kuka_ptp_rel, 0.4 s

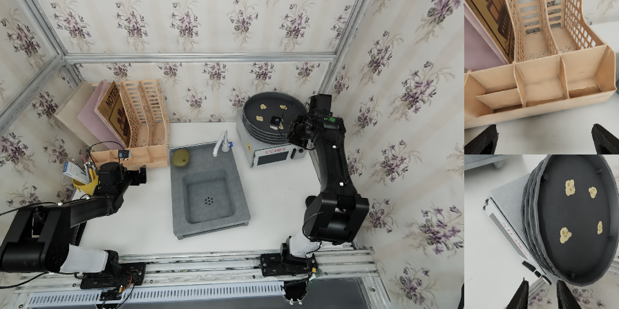R joints -13 88 90 -55 -16 -78, 393 -338 269, 64 15 -76, 75 -36 56, 25. L joints -3 83 27 29 -3 5, 385 292 107, 89 1 -45, -4 -99 -10, 88. Camera -151 -71 844, 62 -6 -78, -7 -100 2

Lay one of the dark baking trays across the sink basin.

R: PTP_REL {A1 3.22, A2 14.71, A3 26.50, A4 -18.86, A5 7.78, A6 -12.00}
R: GRIP(24.9)
